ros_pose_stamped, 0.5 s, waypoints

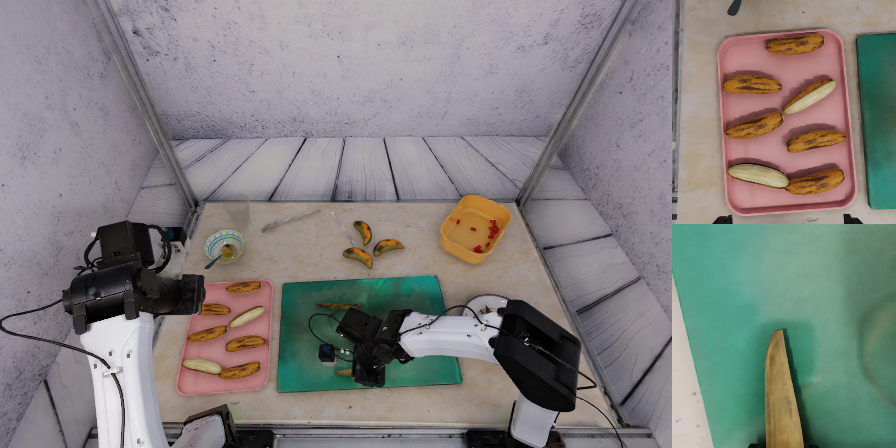R 159 15 28, 2 25 -97, 100 -10 0, 16. L 206 348 305, 50 0 -87, 1 -100 0, 45. Camera -133 63 888, 66 1 -75, 0 -100 -1
right_pose: {position: {x: 0.1585, y: 0.0146, z: 0.0284}, orientation: {x: -0.735, y: -0.667, z: -0.091, w: 0.085}}
right_gripper: {position: 0.0157}
left_pose: {position: {x: 0.2064, y: 0.3481, z: 0.3047}, orientation: {x: 0.966, y: 0.003, z: 0.257, w: 0.000}}
left_gripper: {position: 0.0448}

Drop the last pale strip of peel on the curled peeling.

right_pose: {position: {x: 0.1842, y: -0.0720, z: 0.0903}, orientation: {x: -0.823, y: -0.553, z: -0.107, w: 0.073}}
right_gripper: {position: 0.0124}
left_pose: {position: {x: 0.2062, y: 0.3480, z: 0.3046}, orientation: {x: 0.967, y: 0.003, z: 0.256, w: 0.000}}
left_gripper: {position: 0.0450}
